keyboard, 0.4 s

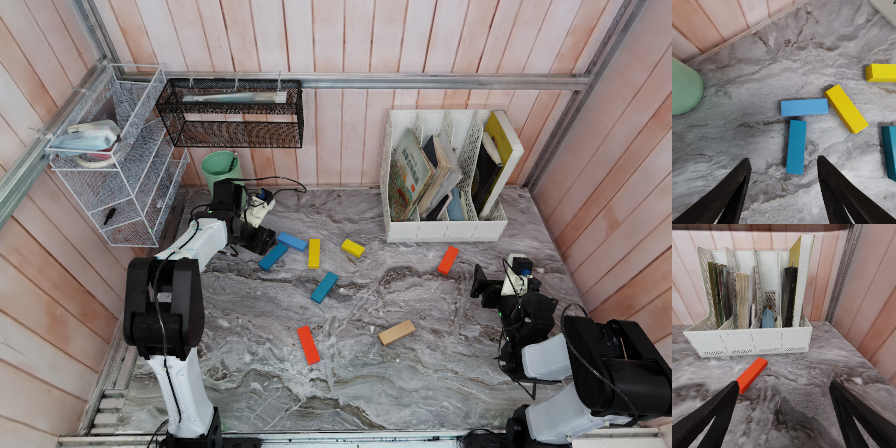R 389 766 485, 6 15 99, 100 0 -6, 90. L -191 790 602, 27 82 51, 87 3 -50, 65. Camera 886, 0 77 63, 100 0 0

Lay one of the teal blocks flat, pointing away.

L> d3 f3 w5 k3 e2 j2 x1
